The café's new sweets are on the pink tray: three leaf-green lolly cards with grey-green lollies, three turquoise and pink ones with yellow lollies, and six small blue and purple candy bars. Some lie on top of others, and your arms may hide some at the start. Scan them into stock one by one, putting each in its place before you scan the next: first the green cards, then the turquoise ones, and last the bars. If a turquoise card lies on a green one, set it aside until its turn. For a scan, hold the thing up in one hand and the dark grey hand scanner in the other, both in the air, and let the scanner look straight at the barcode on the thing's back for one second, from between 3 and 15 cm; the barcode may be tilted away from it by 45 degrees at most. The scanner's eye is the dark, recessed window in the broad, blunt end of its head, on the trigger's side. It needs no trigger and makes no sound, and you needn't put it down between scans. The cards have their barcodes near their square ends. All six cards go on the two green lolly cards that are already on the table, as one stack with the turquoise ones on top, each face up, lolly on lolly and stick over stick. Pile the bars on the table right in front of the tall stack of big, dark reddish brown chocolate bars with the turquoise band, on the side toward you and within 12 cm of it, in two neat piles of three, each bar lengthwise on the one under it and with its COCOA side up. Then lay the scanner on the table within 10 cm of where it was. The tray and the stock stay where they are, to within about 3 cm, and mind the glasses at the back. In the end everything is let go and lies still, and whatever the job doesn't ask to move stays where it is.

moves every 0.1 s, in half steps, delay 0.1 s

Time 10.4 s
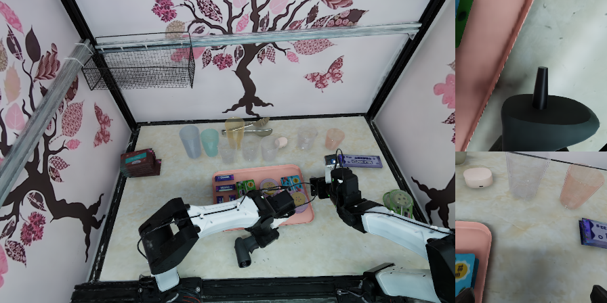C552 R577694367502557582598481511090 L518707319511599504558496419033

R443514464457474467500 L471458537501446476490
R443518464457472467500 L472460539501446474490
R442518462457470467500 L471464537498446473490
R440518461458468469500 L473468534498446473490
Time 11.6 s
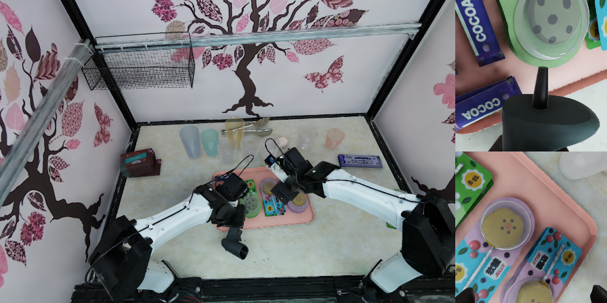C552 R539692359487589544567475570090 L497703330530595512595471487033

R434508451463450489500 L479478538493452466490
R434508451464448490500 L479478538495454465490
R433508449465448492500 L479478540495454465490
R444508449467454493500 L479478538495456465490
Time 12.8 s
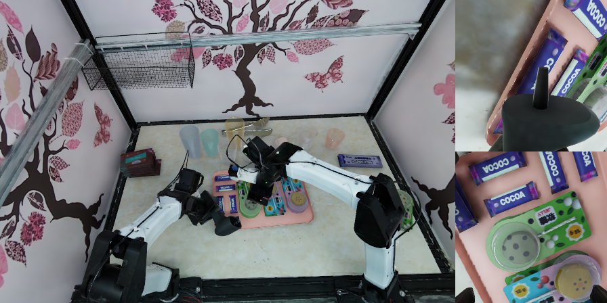C552 R515692352475596512527495596090 L480706340548585521566449555033

R502506473487490494500 L494486528498480477490
R502506473487492494500 L495488526498482479490
R503508475489492494500 L500484522502488482490
R501508476487492494500 L500484522502490482490
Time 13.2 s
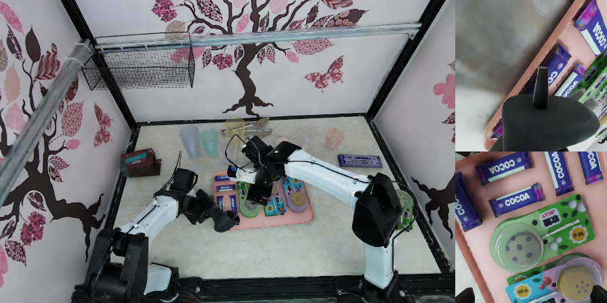C552 R514692352474596510525496597090 L477707341551583522557448564033

R501508476487492494500 L498484522502488482490
R501506476487492494500 L494486524502486482490
R503506475489494494500 L498486522502490484490
R506508476489494494500 L503484518506494487490
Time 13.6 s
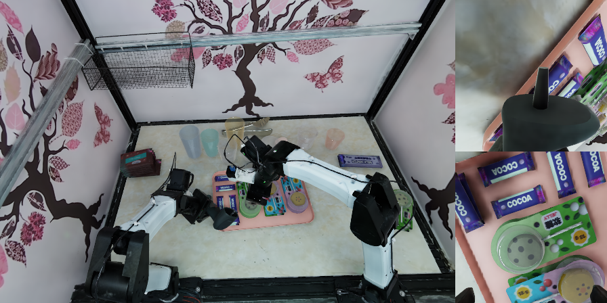C552 R514692352474596509523497597090 L476708342553582523550448569033

R506508476490494495500 L508480516506498489490
R506508478490494495500 L508480516506500489490
R506508478490496495500 L508478516507500491490
R507508480492496495500 L508480516509500490490
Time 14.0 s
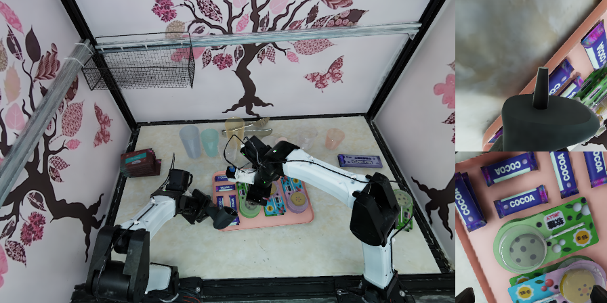C552 R514692351475597507522499597090 L476708343554581523549448570033

R505506485494498496500 L506480515508500493490
R503502490 L503484514507500495490
L502486510505500496490
L501488508
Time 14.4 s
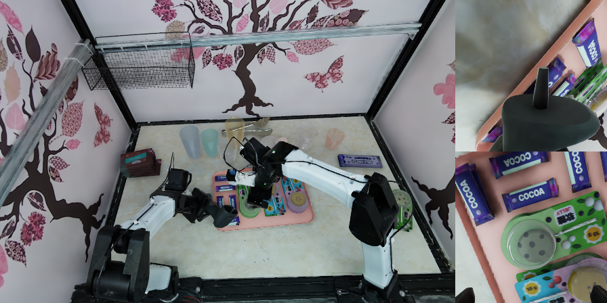C552 R514693348477597504521501598090 L476707344556579524547445569033

L501490508
L500492506
L500492506
L500494504
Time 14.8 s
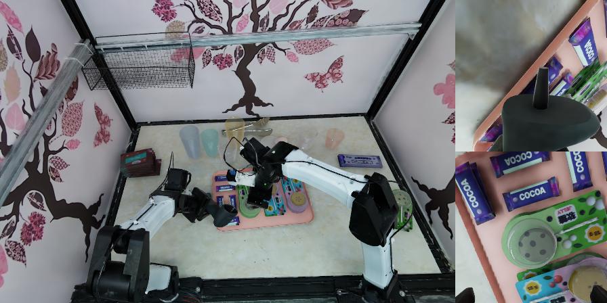C552 R514693348477597504521501598090 L477706344557578525547444569033

L501496504
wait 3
R493524503
R487550505
R486550503
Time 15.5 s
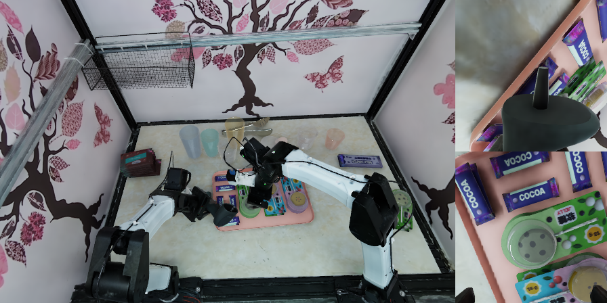C552 R513693349476597505521500598090 L477706345557578526547443568033

R490564502497498499500
R493562503
R493558503
R494554500
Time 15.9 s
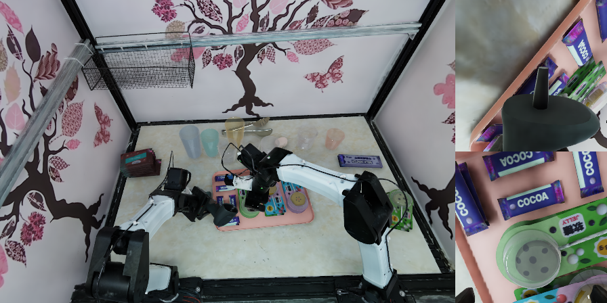C552 R512702349477597504520501598090 L477706345557578526547443568033

R492546501
R494532500
R496530500
R499530496
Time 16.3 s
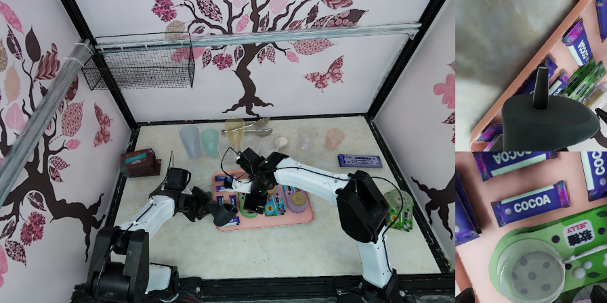C552 R511706350476597504520501598090 L477706345557578526547443568033

R500534496
R502538495
R502536495
R502532495
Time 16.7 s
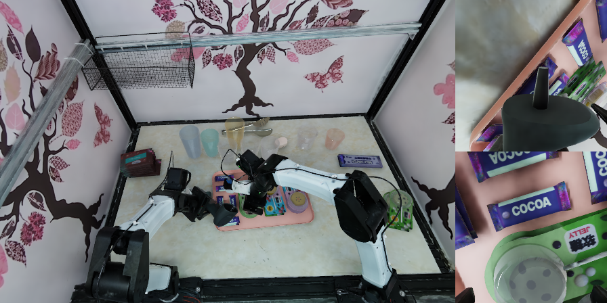C552 R511709350476597504520501598090 L477706345557578526547443568033

R502526495
R500520496
R502518495
R503518492
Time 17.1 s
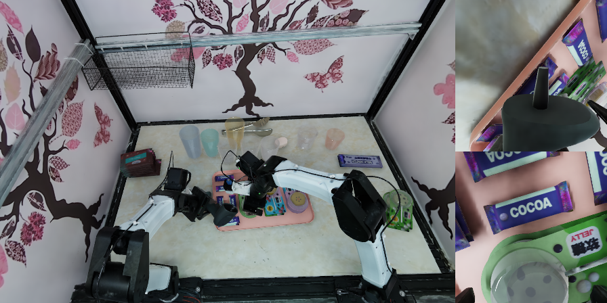C552 R511710350476597505520500598090 L477706345557578526546443568033

R503518492
R503518492
R504516494
R503510497
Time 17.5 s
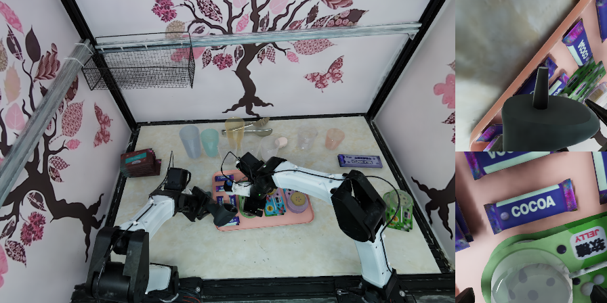C552 R511711349476597504520501598090 L477706345557578526546443568033

hold
hold
hold
hold
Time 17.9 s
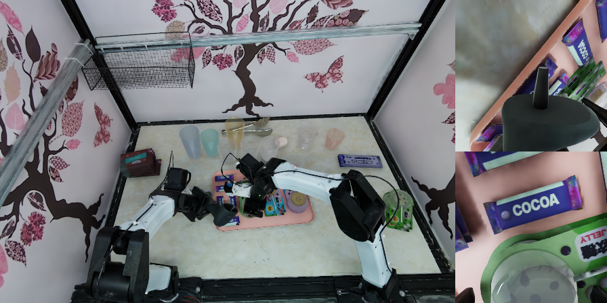C552 R511712349476597504520501598090 L477706345557578526546443568033

R500498500500500500464
R500498500500500500464
R500498500500500500481
R500498500500500500491
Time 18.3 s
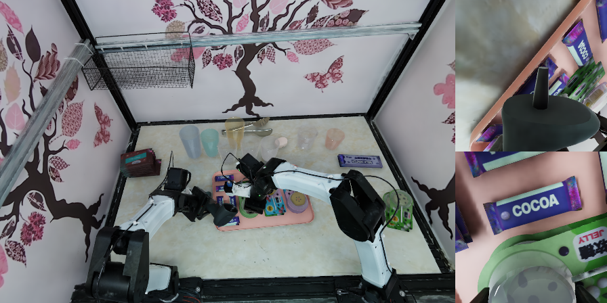C552 R511712349476597504520501598064 L477706345557578526547443568033

R500498500500500500491
R500498500500500500491
R500484500
R502468499
R502448499501498502490
R500428500502494506490
R499424498505484513490
